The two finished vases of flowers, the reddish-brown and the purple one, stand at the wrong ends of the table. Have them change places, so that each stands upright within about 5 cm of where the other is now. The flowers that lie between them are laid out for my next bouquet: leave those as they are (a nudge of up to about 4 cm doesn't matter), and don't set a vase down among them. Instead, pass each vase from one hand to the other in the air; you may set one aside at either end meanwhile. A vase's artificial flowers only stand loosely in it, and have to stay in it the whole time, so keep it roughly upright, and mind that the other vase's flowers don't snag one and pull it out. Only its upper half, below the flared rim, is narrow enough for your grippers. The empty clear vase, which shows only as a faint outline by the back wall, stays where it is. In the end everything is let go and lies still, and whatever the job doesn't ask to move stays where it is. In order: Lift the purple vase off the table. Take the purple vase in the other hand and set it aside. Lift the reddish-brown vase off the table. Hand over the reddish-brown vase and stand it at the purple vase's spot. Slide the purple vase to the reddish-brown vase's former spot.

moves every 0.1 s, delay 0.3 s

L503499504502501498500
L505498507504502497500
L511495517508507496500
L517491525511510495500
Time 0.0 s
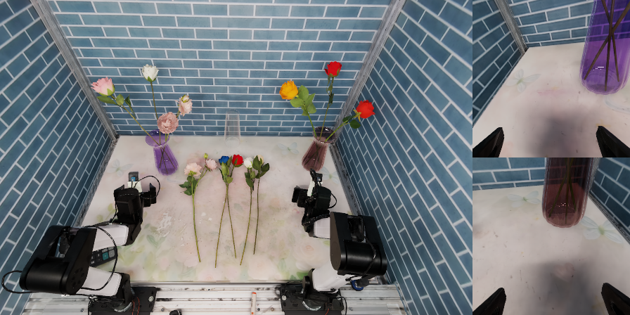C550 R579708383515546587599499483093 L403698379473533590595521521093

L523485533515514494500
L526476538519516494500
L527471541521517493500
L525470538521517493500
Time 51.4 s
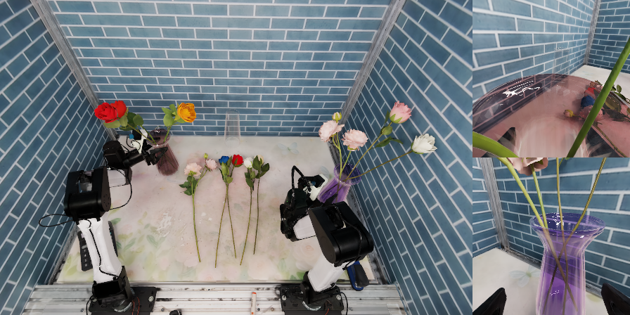C550 R587683370583500555555499417092 L424682422580501560560498420069

R511503498499508500500
R509504500499506499500
R506504501498504499500
R503505502497502499500
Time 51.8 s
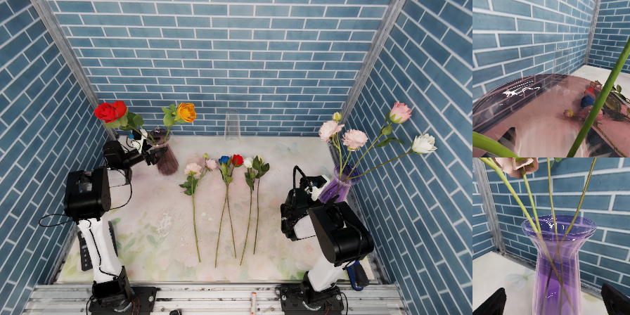C550 R589682368586500551551501414092 L424682422580501560560498420069

R502503502
R502503503
R502503503497501499500
R502503503
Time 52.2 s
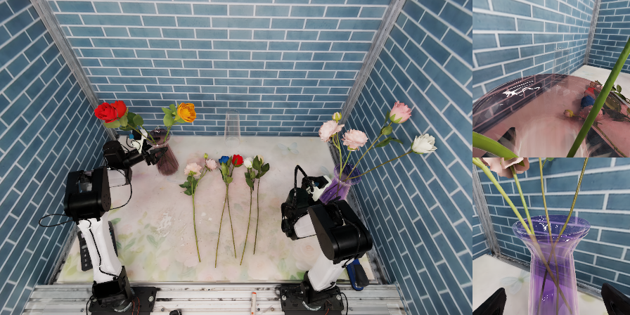C550 R590683368587500549549502413092 L424682422580501560560498420069

R501504502497500499500
R500503501497500499500
R500502501
hold
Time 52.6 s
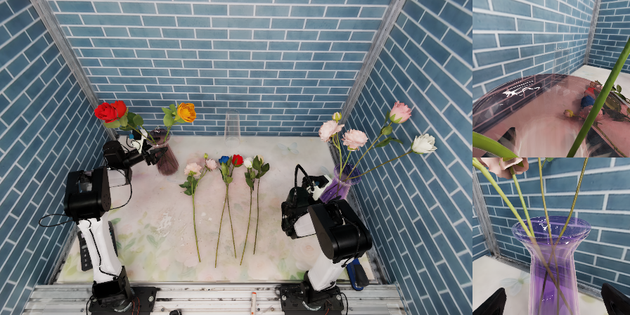C550 R590683369588500548548502412092 L424682422580501560560498420069

hold
hold
hold
hold
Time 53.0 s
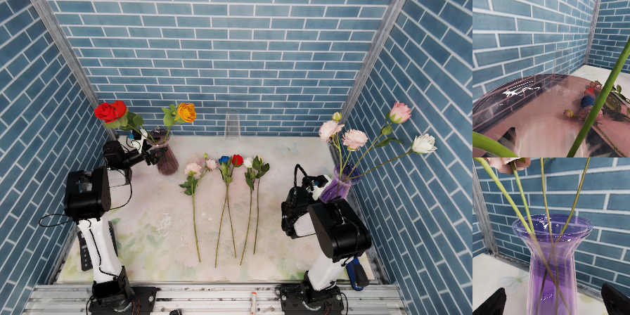C550 R590684369588500548548499412092 L424682422580501560560498420069

R504500502 L500501500500500500525
R507501504 L500503500500500500525
R517502509 L499505499500500500522
R523502514 L498511497
R526502518 L495513494
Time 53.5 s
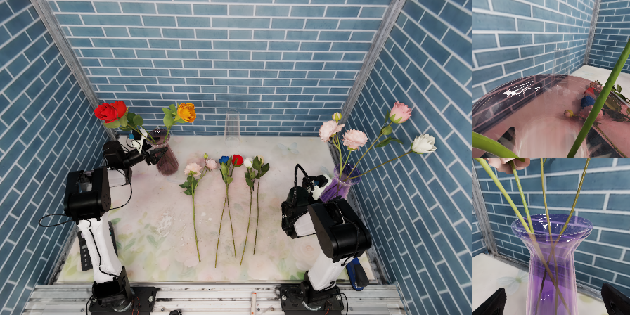C550 R592684369589500546546499411092 L424681422580500560560500420091

R525501520501496500500 L492514491496500499500
R520501519501495500500 L484515485495500499500
R517500518501495500500 L479516478495501499500
R510500514501495500500 L475514473495501499500
